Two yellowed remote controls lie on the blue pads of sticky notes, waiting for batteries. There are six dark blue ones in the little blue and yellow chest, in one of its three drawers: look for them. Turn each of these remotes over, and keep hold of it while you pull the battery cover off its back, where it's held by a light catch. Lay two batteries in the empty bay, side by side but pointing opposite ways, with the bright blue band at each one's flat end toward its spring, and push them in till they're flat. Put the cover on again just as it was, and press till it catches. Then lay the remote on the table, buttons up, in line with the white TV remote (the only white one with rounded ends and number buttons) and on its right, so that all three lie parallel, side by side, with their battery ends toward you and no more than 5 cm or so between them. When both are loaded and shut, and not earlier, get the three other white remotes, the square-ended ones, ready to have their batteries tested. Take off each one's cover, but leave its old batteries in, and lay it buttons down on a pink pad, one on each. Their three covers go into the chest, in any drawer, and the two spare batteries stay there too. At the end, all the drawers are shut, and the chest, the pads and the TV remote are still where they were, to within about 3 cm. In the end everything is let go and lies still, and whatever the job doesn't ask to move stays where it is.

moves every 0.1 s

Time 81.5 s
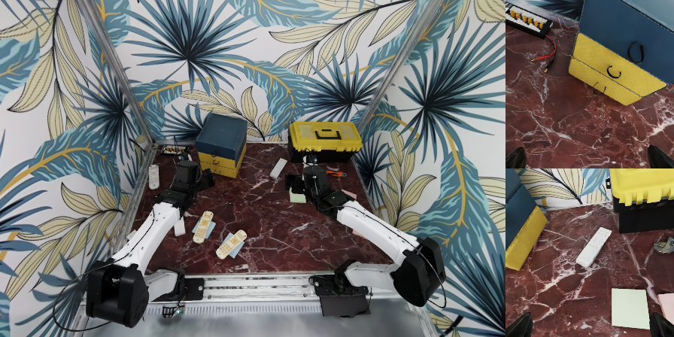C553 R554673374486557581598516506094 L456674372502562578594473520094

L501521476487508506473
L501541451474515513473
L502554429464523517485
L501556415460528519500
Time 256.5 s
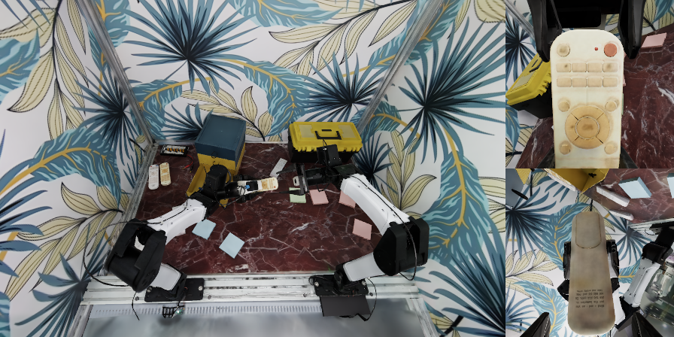C553 R531658356405531497518546413066 L518669360590526534518549415044

R476502506505502503500
R482498505505502501500
R487499503504502500500
R494500504504502499500
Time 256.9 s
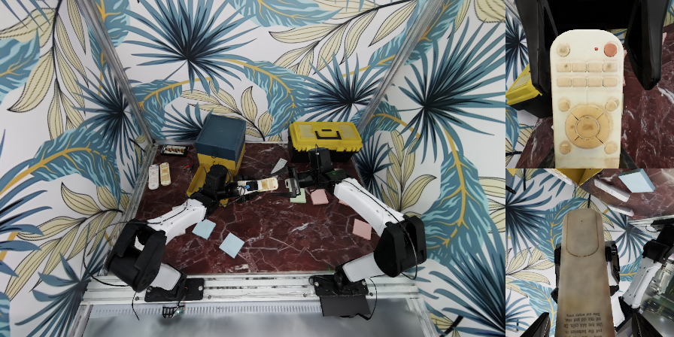C553 R524659354405529495519546413066 L518669360590526534518549415044

R498500505504503499500
R501499507504503499500
R501499507504503499500
R501498507504503499500
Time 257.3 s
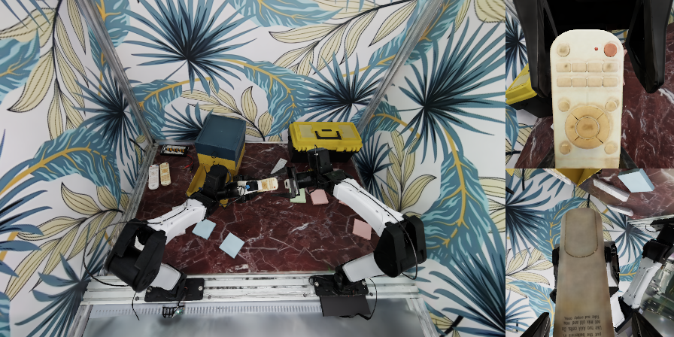C553 R524659354405530495519546413066 L518669360590526534518549415044

R501499507504503499500
R501498506504503500500
R501498504503502500500
R501498502
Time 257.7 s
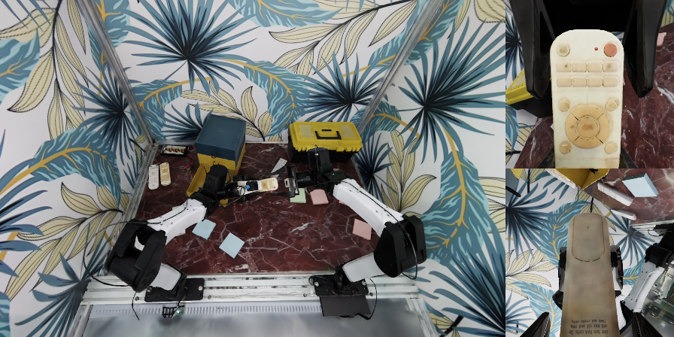C553 R524660355405530498517548414066 L518669360590526534518549415044

R501498500
R501497500
R501497499
R501498499
R501498499
R501498499
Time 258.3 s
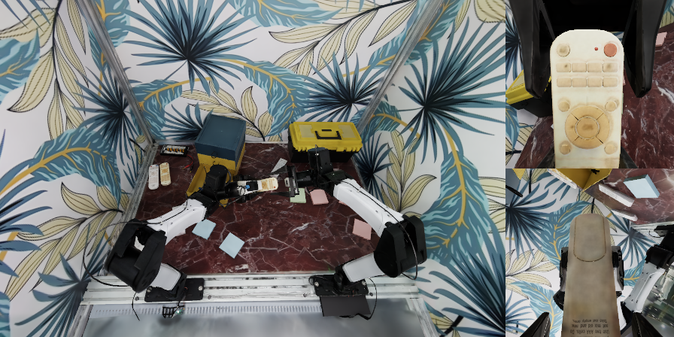C553 R524659356405530498517549415066 L517669360590526534518549415044

R501498499
hold
hold
hold
hold
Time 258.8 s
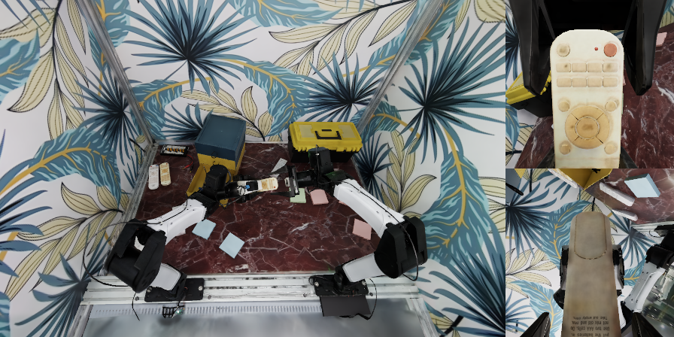C553 R524659355405530498517549415066 L517669360590526534518549415044

R500501499500500500460
R500501499500500500460
R500500500500500500460
R500500500500500500460
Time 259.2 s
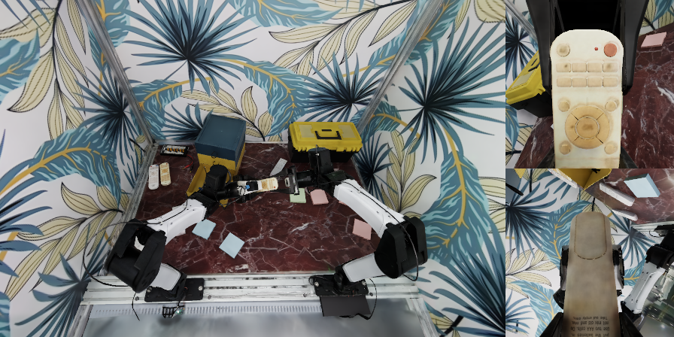C553 R524659355405530498517549415044 L517669360590526534518549415044

R500500500500500500460
R500500500500500500460
L500500500500500500524
L500500500500500500524
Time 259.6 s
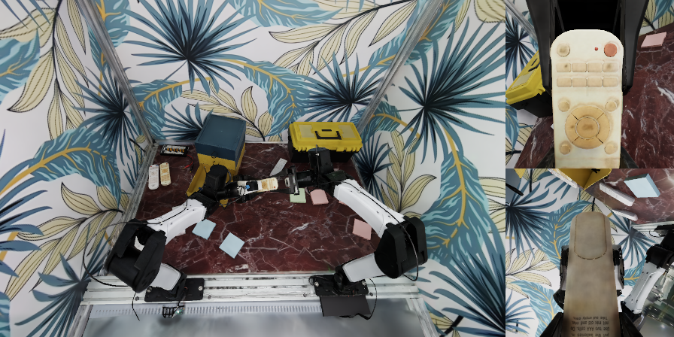C553 R524659355405530498517549415044 L517669360590526534518549415055

L500500500500500500522
hold
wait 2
L484507488494501502500
L468512477489501504500
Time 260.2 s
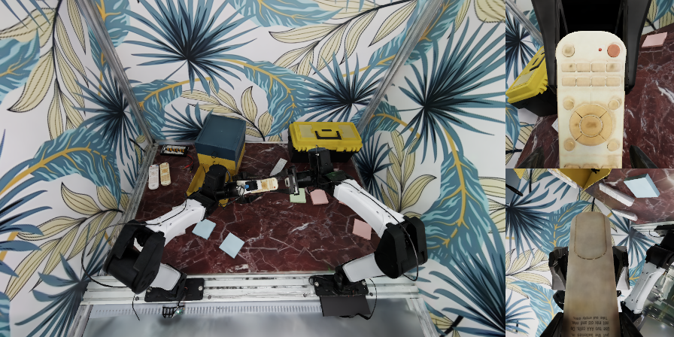C553 R524659355405530498517549415044 L515668359590526535519548415066

R499515513521504491490 L459508478477494505500
R498531527542507483490 L461506482467488506500
R499545532556510473490 L475511490456482507469
R499550532563511467490 L484516497449476509469
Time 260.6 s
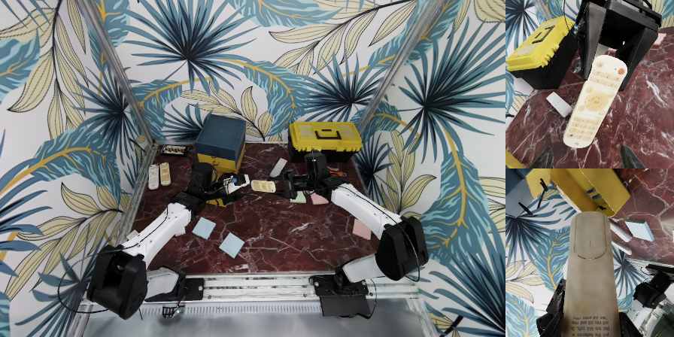C553 R524671359411544514523569432044 L504664357584537540531527409044

R501545527562510464490 L490521499447471510483
R503537526561509463490 L491526499446468511500
R503533523558506461490 L493532499446466512500
R502533520555504459490 L491533500447464513500
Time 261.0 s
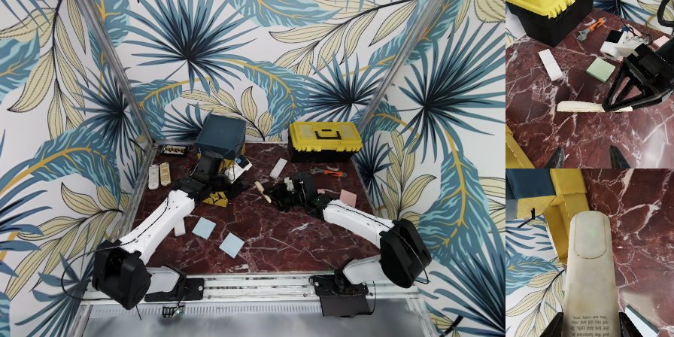C553 R523688359431559541551581471044 L504664359570559540556490418036

R500532515552501456490 L492534500450462514500
R498531512551499453490 L492535499453461515500
R495534507548495449490 L492539498456460517500
R493536502545491446490 L491541498458459518500
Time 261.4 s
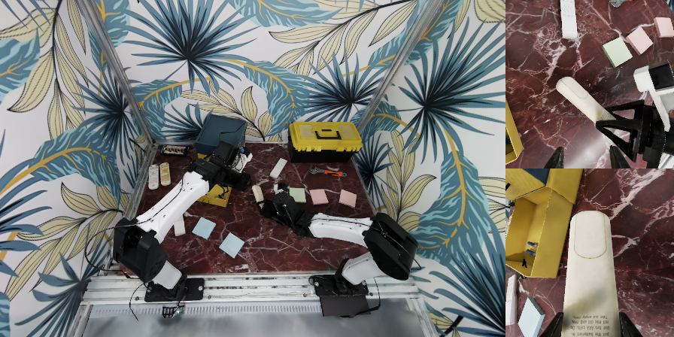C553 R520702355452562562584554511044 L505668363550580533582468452036

R489533499540487448490 L491545498461458520500
R486530497536485451490 L491547498463457521500
R489528499525488466490 L491553499467457521500
R492527500516491479490 L490557500470457522500
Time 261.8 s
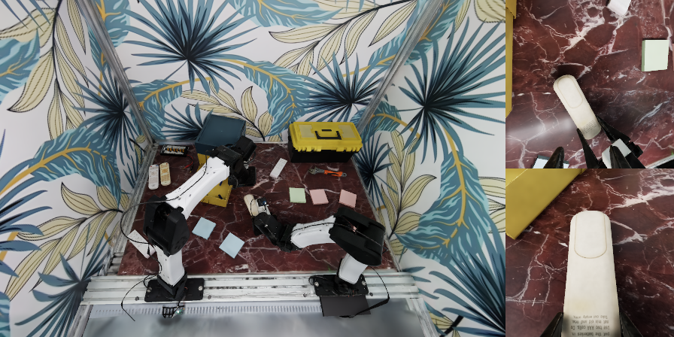C553 R515716350466562571592507538044 L506679367528594521596471498036

R496519504510497490490 L492565502474460522500
R498515504506500496490 L495570504478463521500
R500512502504501498490 L496578500482472519500
R501511501503501498490 L496583497485480517500
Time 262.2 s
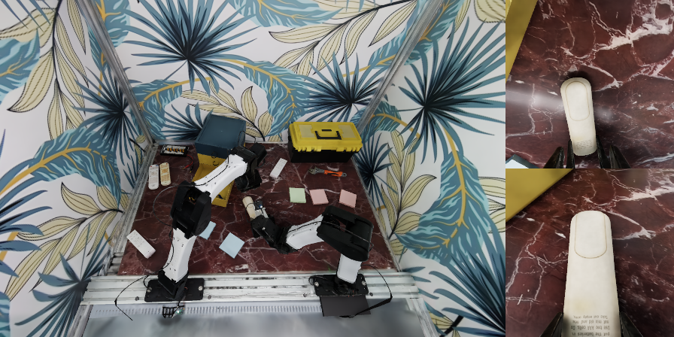C553 R515721351467562572591501541044 L507699371510599508593488534036

R502508501503501498490 L495568492489489513500
R502507501503501498490 L495553490492496510500
R502506501502501497490 L493534488494499508500
R502506501502501497490 L494523490495501506500
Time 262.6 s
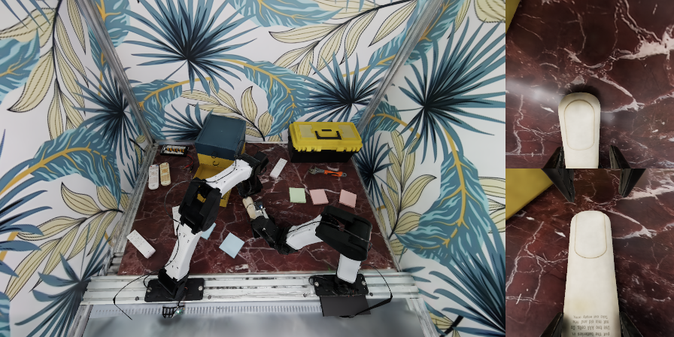C553 R515721351467561572591501541044 L508710371505600505591493541036

R502506501502501497490 L493519489494501506500
R502506501502501497490 L491519487494501507500
R502506500502501498490 L491519486493501507500
R501505500 L490519486493501508500
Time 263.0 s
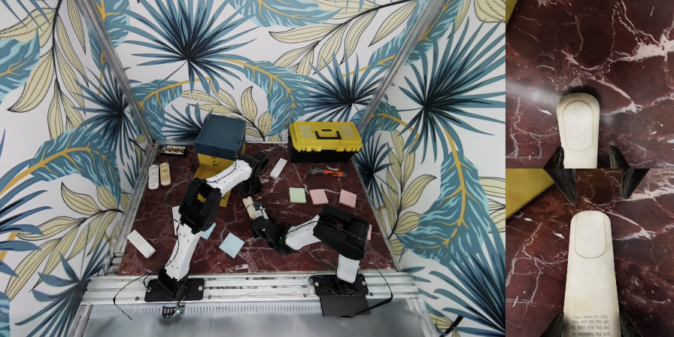C553 R515722351468560574592500540044 L508711371505600505591494541036

R502504499 L491517487493501507500
R502503499 L492513489495501506500
R502503498 L495506492497501504500
R502503498 L497500497
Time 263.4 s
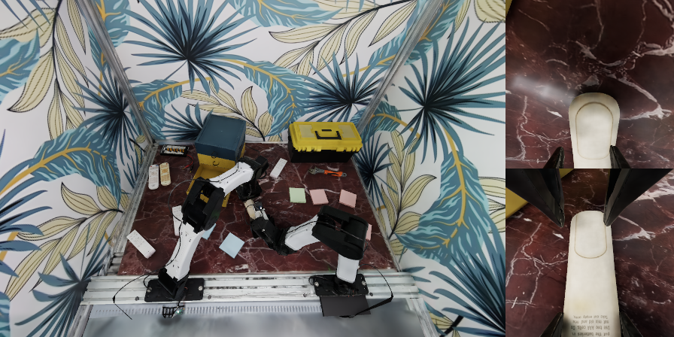C553 R515722351468559574592499540043 L506715368499600499592501540036

R502503498
R502503499
R502503499 L501499502
R502503499 L501499502
R502503498 L501499502
R502503499 L501499502
R502503499 L501499502
R501503499 L501499502
R501503499 L501499502
R501502499 L501499502
R501502499 L501499502
R501503499 L506501505501500498500
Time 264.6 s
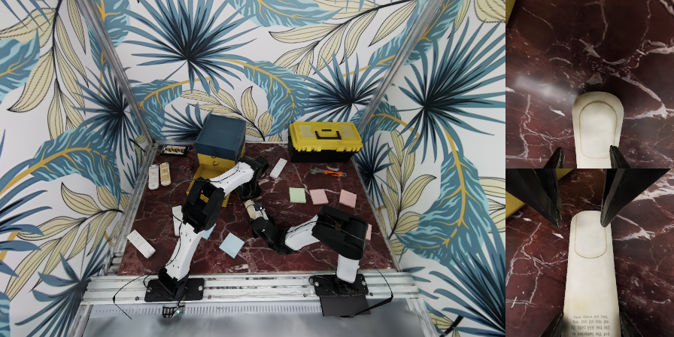C553 R515722351468559574592499540043 L506715368499600499592502540036

R501502499 L510504509502500497500
R501502499 L509511506
R501502499 L506517502500500499500
R501502499 L502516497
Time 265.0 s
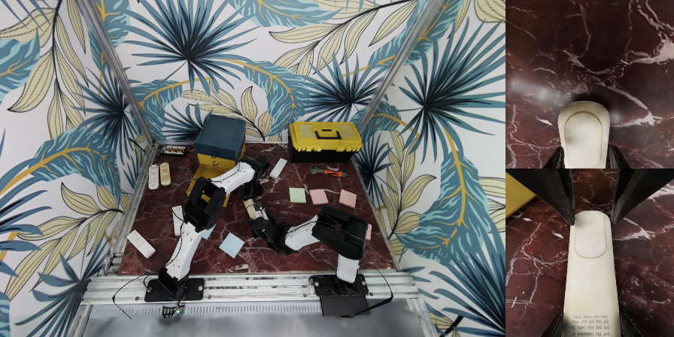C553 R515722351468559574592499540043 L508717371501600502592499540036

R501502499 L499516494497500501500
R501502499 L498512493497500501500
R501502499 L499509494
R501502499 L499507495
